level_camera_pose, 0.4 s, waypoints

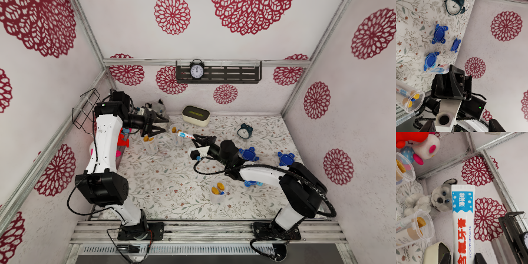R -11 611 471, -78 -1 63, 26 -91 31, 17. L -142 516 465, 85 46 24, 39 -87 31, 45. Camera 879, 0 77 64, 100 0 0
R497653368422499563526409531017 L465629366585546524539413531045

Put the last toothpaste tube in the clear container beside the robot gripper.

R493642367426483564537409518012 L465629366585546524539413530045
